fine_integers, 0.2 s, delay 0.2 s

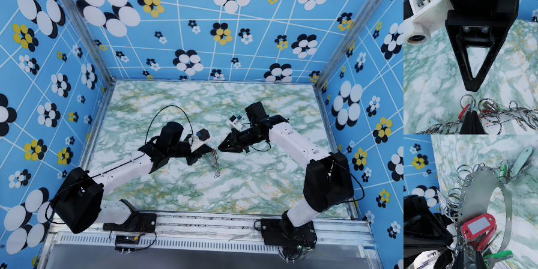R 264 -44 154, -14 80 -58, 2 -59 -81, 11. L 253 8 161, 25 -85 -46, -96 -29 2, 1. Camera -115 12 918, 50 3 -87, 5 -100 -1
26432,-4423,15415,-21949,-1011,1432,1080,25253,816,16058,18145,-13351,10838,116

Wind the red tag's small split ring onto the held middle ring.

26587,-3717,15039,-19700,-1296,2066,956,25278,798,16118,18135,-13351,10855,0
